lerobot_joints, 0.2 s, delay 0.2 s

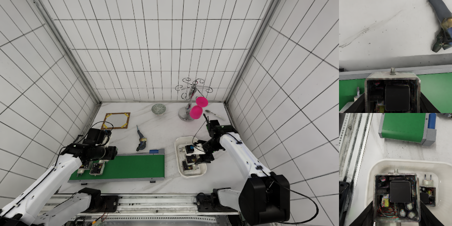R joints 5 78 58 -74 -32 -95, 193 -200 143, -10 52 -85, 99 17 -1, 59. L joints -9 61 43 -53 -2 -8, 227 272 118, 35 -3 -94, -4 -100 1, 59. Camera -54 -65 800, 65 0 -76, 0 -100 0
{"right_j1.pos": 4.9, "right_j2.pos": 77.8, "right_j3.pos": 57.9, "right_j4.pos": -74.1, "right_j5.pos": -32.0, "right_j6.pos": -95.4, "right_grip.pos": 63, "left_j1.pos": -9.2, "left_j2.pos": 60.9, "left_j3.pos": 43.5, "left_j4.pos": -52.5, "left_j5.pos": -1.8, "left_j6.pos": -7.6, "left_grip.pos": 63}

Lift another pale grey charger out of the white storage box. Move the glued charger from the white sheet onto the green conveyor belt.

{"right_j1.pos": 4.9, "right_j2.pos": 77.8, "right_j3.pos": 57.9, "right_j4.pos": -74.1, "right_j5.pos": -32.0, "right_j6.pos": -95.4, "right_grip.pos": 48, "left_j1.pos": -15.9, "left_j2.pos": 51.3, "left_j3.pos": 39.5, "left_j4.pos": -58.1, "left_j5.pos": -5.5, "left_j6.pos": -16.3, "left_grip.pos": 49}
